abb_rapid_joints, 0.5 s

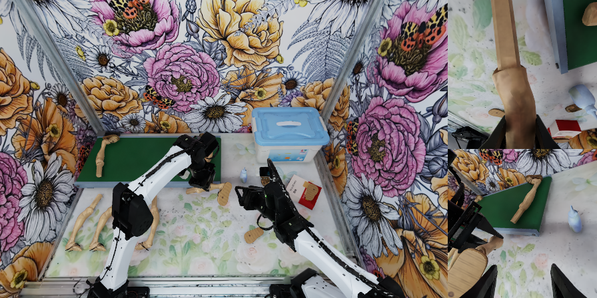R joints 26 61 34 3 -7 31, 307 -126 191, 76 51 -41, 28 -82 -51, 57. L joints -36 130 128 -82 11 -105, 352 8 139, -3 -22 -97, 93 -37 5, 29. Camera -104 -49 901, 65 -1 -76, -1 -100 0
T_ROB_R: MoveAbsJ [26.5,61.2,33.6,2.9,-6.8,30.9], vmax, fine, tool0;
T_ROB_R: g_MoveTo 56.7;
T_ROB_L: MoveAbsJ [-35.6,130.2,128.0,-81.8,11.4,-105.4], vmax, fine, tool0;
T_ROB_L: g_MoveTo 29.0;

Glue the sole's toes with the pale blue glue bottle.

T_ROB_R: MoveAbsJ [20.2,96.7,23.0,65.3,-0.2,5.7], vmax, fine, tool0;
T_ROB_R: g_MoveTo 58.2;
T_ROB_L: MoveAbsJ [-35.6,130.2,128.0,-81.8,11.3,-105.4], vmax, fine, tool0;
T_ROB_L: g_MoveTo 0.0;
